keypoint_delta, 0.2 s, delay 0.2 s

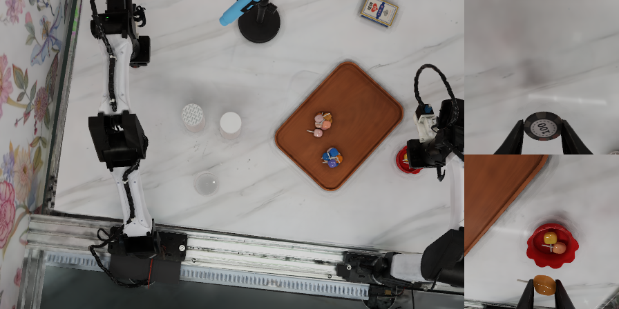R 470 1239 110, -1 100 -3, 100 2 6, 21. L -236 1278 366, 0 100 0, 100 0 1, 39. Camera 1333, 1 100 9, 100 -1 0

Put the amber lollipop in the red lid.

R511486485516501509493500508 L500500500493500500507500500
